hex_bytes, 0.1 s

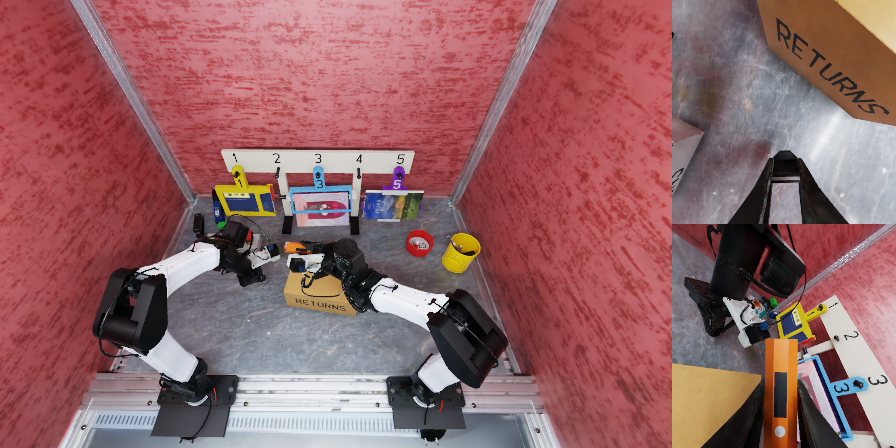R -92 661 448, -77 22 60, 22 -79 58, 28. L -245 816 445, 32 93 18, 47 0 -88, 25. Camera 881, 0 77 63, 100 0 0

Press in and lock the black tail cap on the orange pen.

800800800800800800FFF80E80B7E57EE80F7A8FFF
